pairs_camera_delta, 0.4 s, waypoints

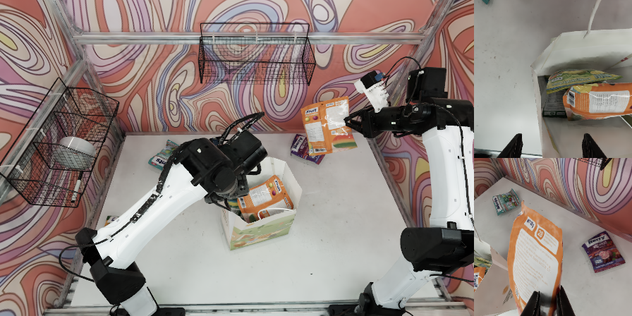R 299 -100 715, -57 -8 82, 78 -37 50, 11. L -26 79 683, 2 23 97, 98 -22 3, 49. Camera 880, 0 -64 -77

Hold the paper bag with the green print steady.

R: position x=-34 y=+16 z=-47 rotation rx=+6.5 ry=-0.2 rz=-17.3 grip=-3 | L: position x=-10 y=+5 z=+5 rotation rx=-0.6 ry=-4.9 rz=-1.8 grip=+1
